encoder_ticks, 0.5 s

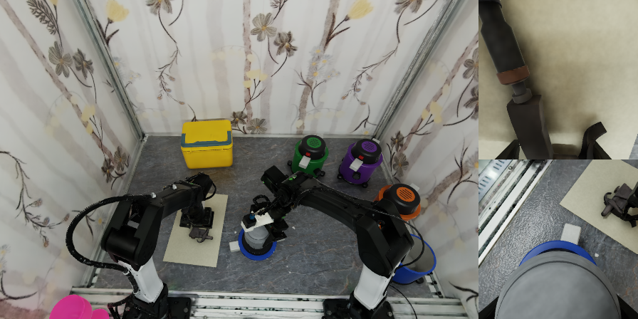R joints 39 104 77 -57 -35 -78, 214 -7 121, -28 50 -82, 87 49 0, 88. L joints -19 101 58 -45 1 -18, 278 208 23, 1 -1 -100, -5 -100 1, 69. Camera -133 39 920, 63 2 -77, 2 -100 -1
2489,3226,2922,1404,1653,1156,88,1831,3201,2703,1532,2058,1845,69

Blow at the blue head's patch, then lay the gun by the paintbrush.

2488,3229,2920,1410,1648,1148,99,1842,3159,2756,1432,2128,1821,45
